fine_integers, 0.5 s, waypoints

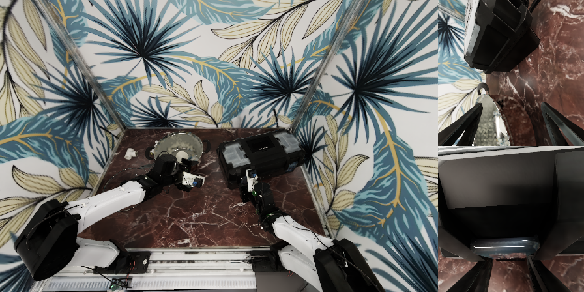R 301 -200 85, 83 26 -49, 29 -96 -2, 50. L 328 35 138, 50 -64 -58, -69 11 -71, 93. Camera -39 -63 796, 62 -2 -78, -1 -100 1
30119,-20041,8452,-25485,-3534,-14945,4989,32801,3512,13767,-15017,22803,-13936,9268

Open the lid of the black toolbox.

29764,-20924,8344,-25693,-3257,-15299,769,30892,-5848,14586,-4833,23116,-18431,9280
